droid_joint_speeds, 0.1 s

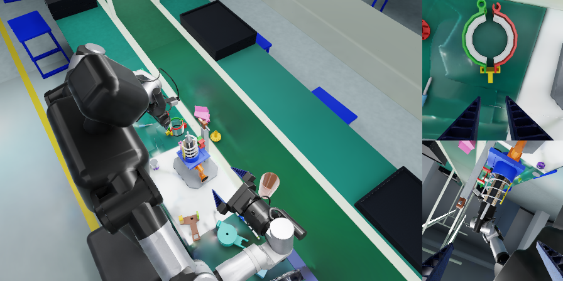R joints -11 -61 -2 -87 -134 93 -29, 285 -224 326, 1 94 -34, -87 -17 -47, 103. L joints -30 70 -49 -128 50 77 16, 269 252 109, 16 1 -99, 16 -99 1, 33. Camera 26 -536 1228, 29 45 -84, 83 -55 0

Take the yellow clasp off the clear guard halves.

[0.00, 0.01, 0.00, 0.00, 0.01, 0.01, 0.00, 0.00, 0.03, -0.08, -0.06, 0.15, -0.09, -0.08, 0.06, 0.69]
